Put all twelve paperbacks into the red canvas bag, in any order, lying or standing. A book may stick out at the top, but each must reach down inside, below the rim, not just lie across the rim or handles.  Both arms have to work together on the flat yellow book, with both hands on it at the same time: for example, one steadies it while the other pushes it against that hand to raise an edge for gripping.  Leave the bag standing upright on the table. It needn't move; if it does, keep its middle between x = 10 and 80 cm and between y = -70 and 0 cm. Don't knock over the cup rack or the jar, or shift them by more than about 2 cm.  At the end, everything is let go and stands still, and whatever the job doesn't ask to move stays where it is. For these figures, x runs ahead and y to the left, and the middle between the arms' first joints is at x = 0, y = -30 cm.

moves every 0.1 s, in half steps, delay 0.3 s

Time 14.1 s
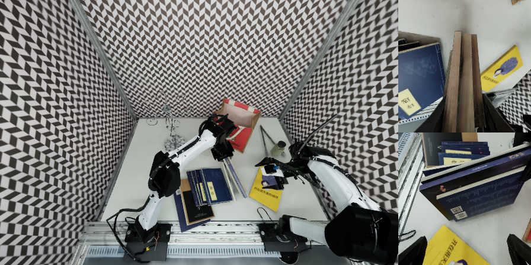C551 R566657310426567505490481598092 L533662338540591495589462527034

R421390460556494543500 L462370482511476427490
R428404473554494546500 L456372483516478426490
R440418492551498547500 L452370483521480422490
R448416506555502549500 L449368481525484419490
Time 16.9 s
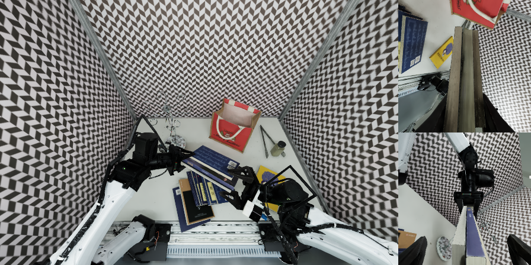C551 R519621293404482520525415547092 L491626322584543533526415546034

R499506502 L496504502
R500504500 L497504501
R498506499 L497504501
R498506499 L497504501
R498504499 L497504501
R498504499 L497504501
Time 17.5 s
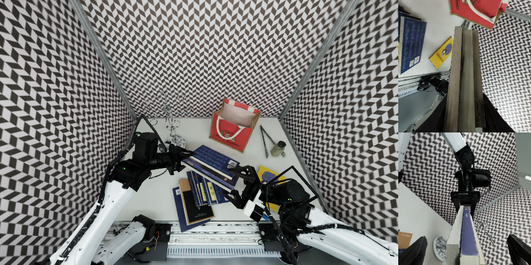C551 R520620294404481521527415545093 L491626322584543534526415546034

R498504499
R498504499
hold
hold
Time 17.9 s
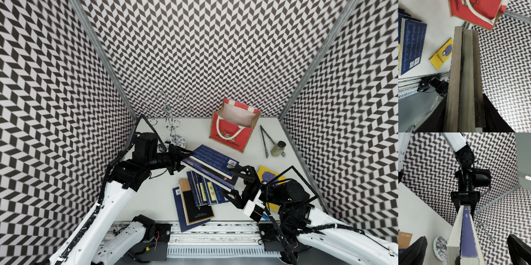C551 R520620294404481521527415545093 L491626322583543535526415545034

hold
hold
hold
R503498490501490503500 L504500489494510494490
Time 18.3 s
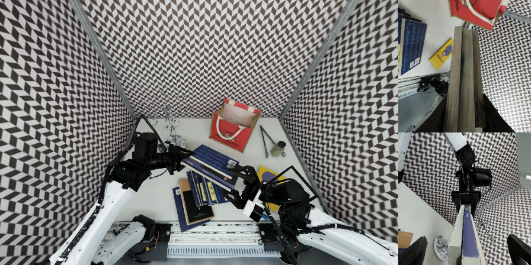C551 R520621294404482521526415546093 L491626322583543535526415545034

R508494484502480504500 L506496478492520486490
R520496486504472505500 L508496472491526480490
R529498490503466507500 L510496468489528479490
R530510504500472504500 L509500473489528479490
R527524509497478501500 L507500476491526480490
R515524498496484500500 L506502483490520485490
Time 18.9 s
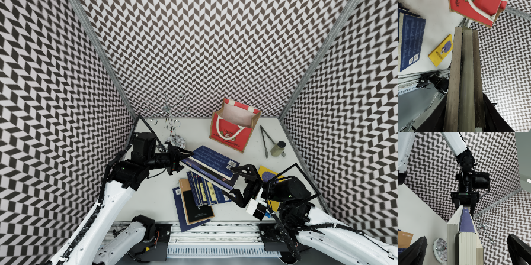C551 R522620295403480516525414546093 L490626321586541531524415547034

R508514486497486501500 L508502486493516489490
R504508481499488502500 L510498487495514492490
R501512487497492501500 L509498489495512492490
R502512489 L509500489495512492490
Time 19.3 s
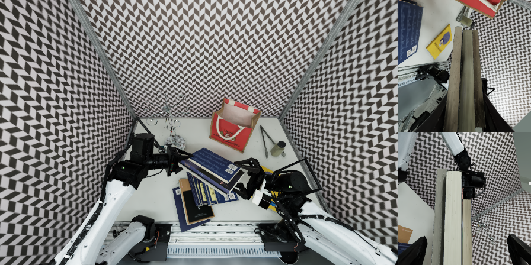C551 R526622300403480511523415547093 L490626319590536524521415548034

R502514492 L508500491495512492490
R502514497 L508500491496510495490
R501508498 L504500493498506496490
L501500494
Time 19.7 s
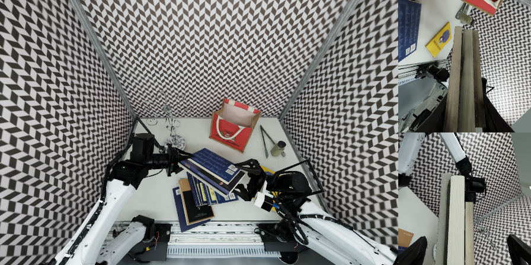C551 R526621298402479507522415547093 L491626319591535522521415548034

L500500496
hold
hold
hold
